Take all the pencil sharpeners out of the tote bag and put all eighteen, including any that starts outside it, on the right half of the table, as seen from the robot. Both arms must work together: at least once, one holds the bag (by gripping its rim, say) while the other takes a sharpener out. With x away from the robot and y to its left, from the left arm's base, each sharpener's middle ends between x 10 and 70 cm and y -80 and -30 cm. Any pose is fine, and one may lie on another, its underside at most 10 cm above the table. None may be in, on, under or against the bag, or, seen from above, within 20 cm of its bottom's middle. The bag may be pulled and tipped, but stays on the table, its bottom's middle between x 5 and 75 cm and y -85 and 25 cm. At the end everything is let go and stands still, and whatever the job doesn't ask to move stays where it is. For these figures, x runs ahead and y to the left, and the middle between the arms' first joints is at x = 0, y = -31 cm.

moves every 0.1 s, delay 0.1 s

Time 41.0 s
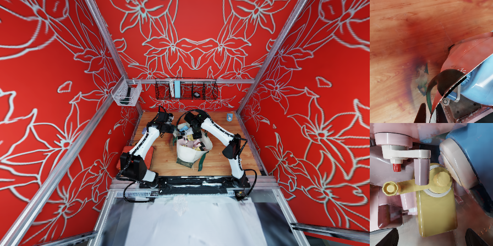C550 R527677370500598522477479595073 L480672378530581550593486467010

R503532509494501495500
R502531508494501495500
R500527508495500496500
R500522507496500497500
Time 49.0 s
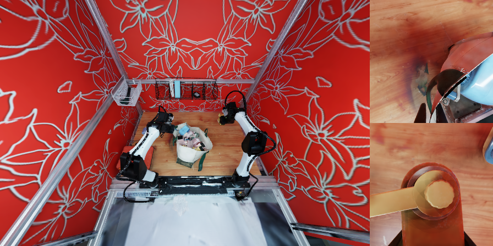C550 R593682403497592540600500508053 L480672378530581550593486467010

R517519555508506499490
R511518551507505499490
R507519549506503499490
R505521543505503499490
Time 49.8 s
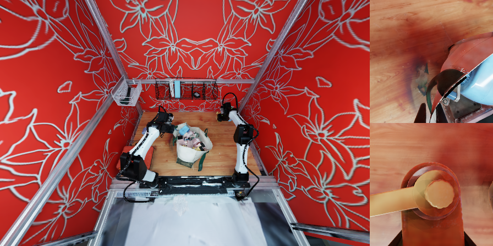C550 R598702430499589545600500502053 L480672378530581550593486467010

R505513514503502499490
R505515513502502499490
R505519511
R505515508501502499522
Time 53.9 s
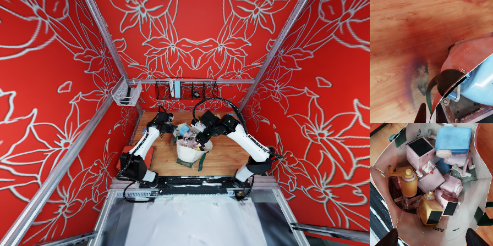C550 R531647343466590528561499579074 L480672378530581550593486467010

R502495496
R500498497
R498500499
R498501499
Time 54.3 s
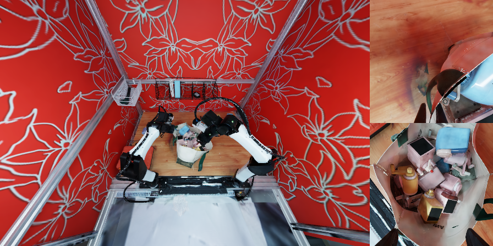C550 R532645342465589528561499579074 L480672378530581550593486467010

R498501500
hold
hold
hold
R499502500
hold
R499502501
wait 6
R496506507502494496514
R493510514504487493514
R488517525508476488510
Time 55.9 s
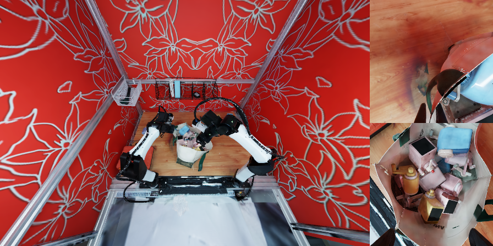C550 R532645342465590528559498581085 L480672378530581550593486467010

R486520532511467485500
R485522538514460483500
R484522541516455483500
R483521541517452483500
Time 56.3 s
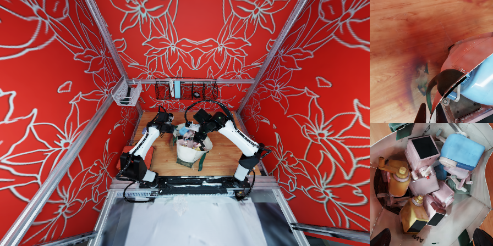C550 R526653352471592524530485594091 L480672378530581550593486467010

R484521542517450484500
R484521543518449485500
R485522543518449485500
R484522542518449485500
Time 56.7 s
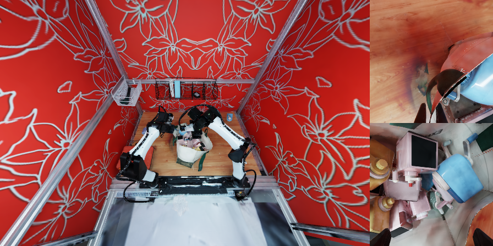C550 R520661365473593524481471594091 L480672378530581550593486467010

R484522541518450486500
R487519536516456488500
R491517531514462489500
R496509521510474493500
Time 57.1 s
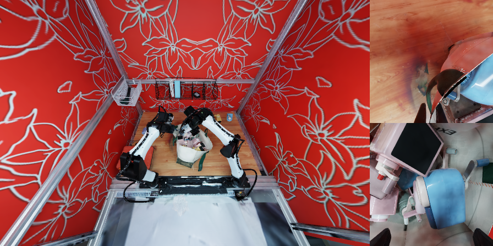C550 R513668377473593525438463569091 L480672378530581550593486467010

R499503512506484495500
R503500505503492497500
R504500504502496498500
R505504502
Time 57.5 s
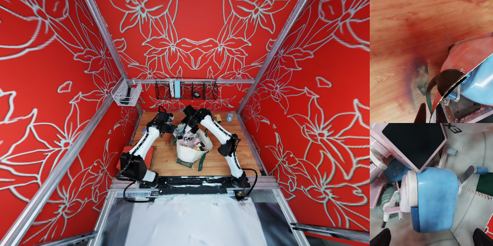C550 R511668381471592527426460555091 L480672378530581550593486467010

R505504501
R505504501
R505504501
R504501501
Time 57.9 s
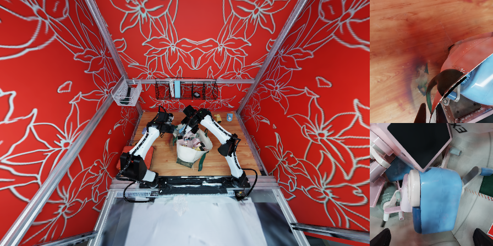C550 R511669381472592526425462553091 L480672378530581550593486467010

R502498501
R501497500
R500497500
R500497500
R500497500
R500497500
R500497500
R500497500
R500497500
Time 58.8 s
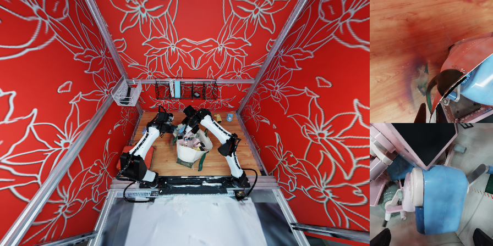C550 R512670382473593526424463554091 L480672378530581550593486467010

R500497499
R500497499
R500497499
R500497499
R500497499
R500498499
R500498499
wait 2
R499502500
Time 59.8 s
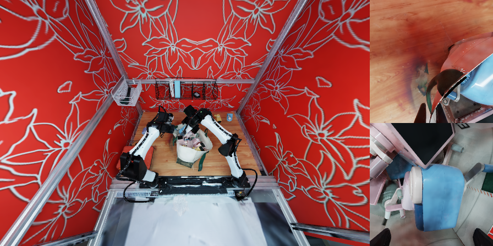C550 R512669381472592527425462554091 L480672378530581550593486467010

R500502500
R498501503500500501500
R496500507
R495504507
R495510507
R496525506495500497500
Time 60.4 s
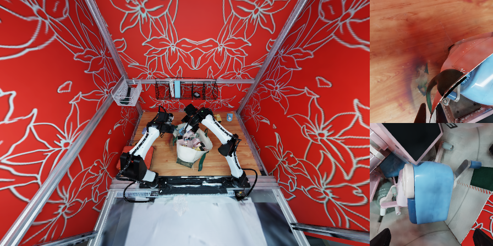C550 R511666382470591530426458552091 L480672378530581550593486467010

R495530507495500496500
R493534509494500496500
R494542508493500494500
R493546508492500494500
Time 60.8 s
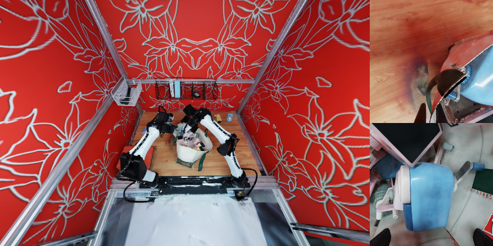C550 R510669384471591529425460553091 L480672378530581550593486467010

R494544507493500494500
R496531505495500496500
R497520504496500498500
R498514503
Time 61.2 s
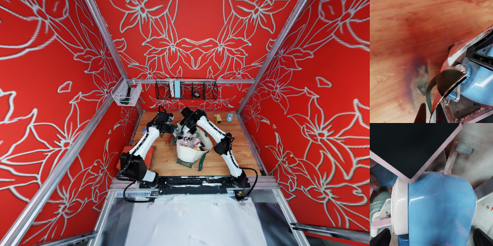C550 R508678385475594524424465555091 L480672378530581550593486467010

R498515503497500499500
R499517502497500498500
R499517502497500498500
R499516502497500498500
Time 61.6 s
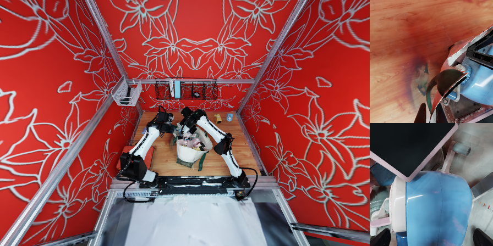C550 R508678385475594525424465555091 L480672378530581550593486467010

R499514502497500499500
R499509502
R499505503
R499504503
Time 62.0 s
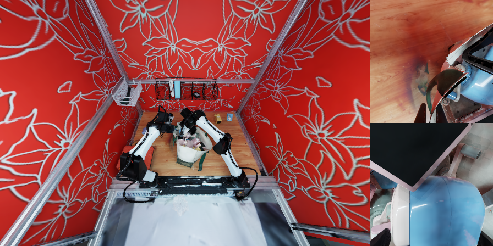C550 R508680385476595522423468555091 L480672378530581550593486468010

R499504503
R499504503
R499504503501500500460
R499503503501500500460
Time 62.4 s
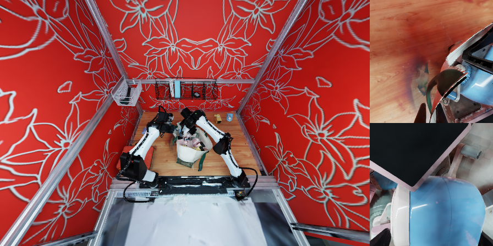C550 R508681385476595522424467556081 L480672378530581550594486468010

R500502502501500499460
R503500500501498497460
R504500500501498497460
R503500500501498497460
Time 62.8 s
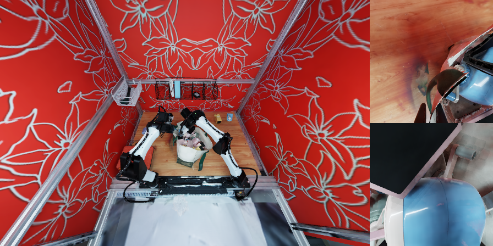C550 R507681386474594522425466557068 L480672378530581551594485468010

R505490493500501500490
R506480486498503502490
R509469478497506505490
R511458471495509508490
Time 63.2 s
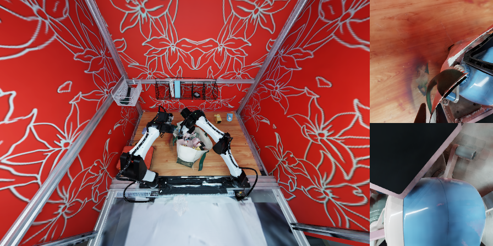C550 R507681386474594522425466557068 L480672378530581551594485468010

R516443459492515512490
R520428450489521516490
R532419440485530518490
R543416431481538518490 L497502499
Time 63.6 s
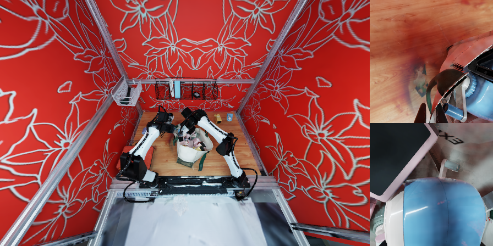C550 R507676381468592521432462563067 L481672378533580550593483467010

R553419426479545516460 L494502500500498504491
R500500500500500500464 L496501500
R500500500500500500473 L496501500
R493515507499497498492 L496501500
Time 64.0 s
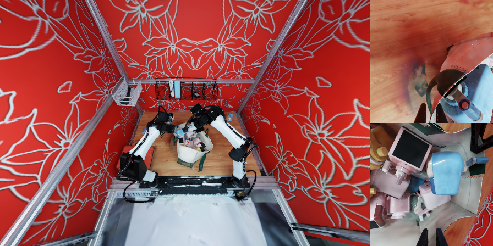C550 R517658370463590523452460578004 L481672378532580550593484466010

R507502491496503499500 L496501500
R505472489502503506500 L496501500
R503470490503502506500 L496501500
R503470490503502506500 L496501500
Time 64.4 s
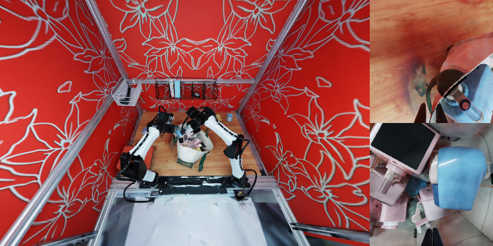C550 R516668372469593518448467579000 L481672378532580550593484466010

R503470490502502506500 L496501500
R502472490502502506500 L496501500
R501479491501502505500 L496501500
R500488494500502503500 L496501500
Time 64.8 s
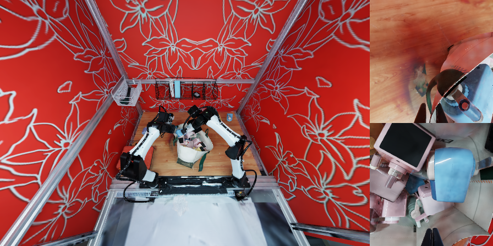C550 R517663371466592521450463578000 L481672378532581550593485466010

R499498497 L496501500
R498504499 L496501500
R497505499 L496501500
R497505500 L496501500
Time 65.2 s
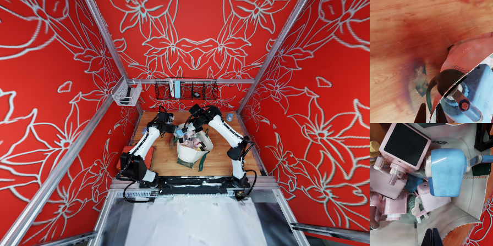C550 R518660370465591523453462579000 L481672378531581550593485466010

R496506501500498502514 L496501500
R494507503501496505512 L496501500
R491509506502494509531 L496501500
R489504508505492513522 L496501500
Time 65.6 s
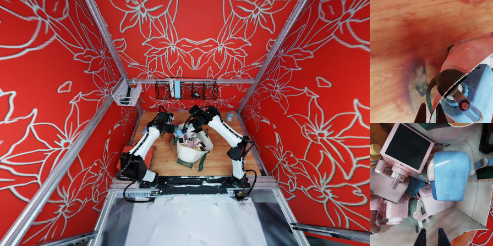C550 R517663370464591520452464580018 L481672378531581550593485466010

R487497512508491517535 L496501500
R485494515510490520524 L496501500
R483493515511490521533 L496501500
R482494515511489520521 L496501500
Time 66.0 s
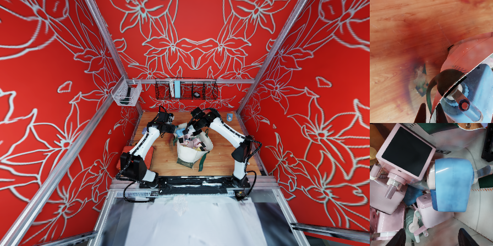C550 R515667371454587518452459577057 L481672378531581550593485466010

R480496514510491517520 L496501500
R478498514510492515510 L496501500
R477503513508494511505 L496501500
R477508512507496507500 L496501500
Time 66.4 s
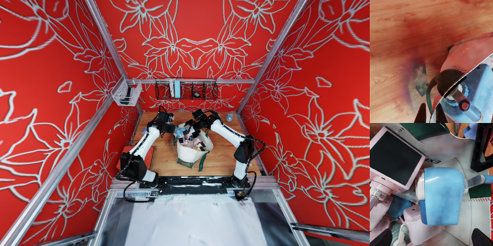C550 R510670374439577518454447572088 L481672378531581550593485466010

R475513512505497505500 L496501500
R475523512503498502500 L496501500
R480524508 L496501500
R487517505 L496501500
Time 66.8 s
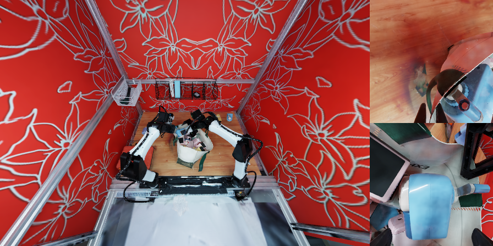C550 R505672377436574520455443569088 L481672378531581550593485466010

R493507505 L496501500
R495504505 L496501500
R496505504 L496501500
R496505504 L496501500
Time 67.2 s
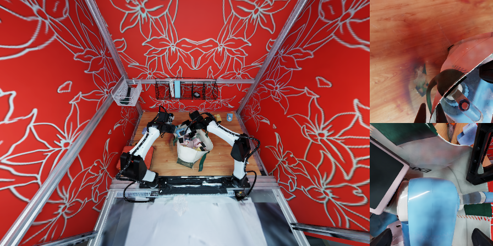C550 R503674377435574519455442568088 L481672378531581550593485466010

R497506503 L496501500
R498507502 L496501500
R499508501 L496501500
R500508499 L496501500
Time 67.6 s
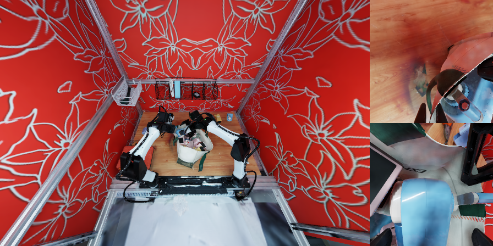C550 R503674378434572521456441567088 L481672378531581550593485466010

R501505499 L496501500
L496501500
L496501500
L496501500
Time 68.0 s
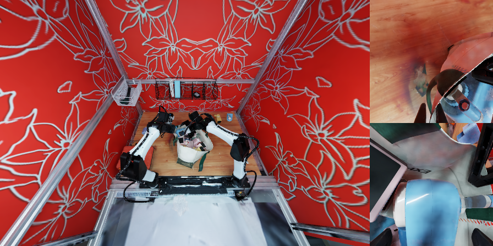C550 R502676378435573520455442568088 L481672378531581550593485466010

L496501500
L496501500
L496501500
L496501500
R499506503500499499500 L496501500
R499513506500499498500 L496501500
R498520509499498497500 L496501500
R498523511500497496500 L496501500
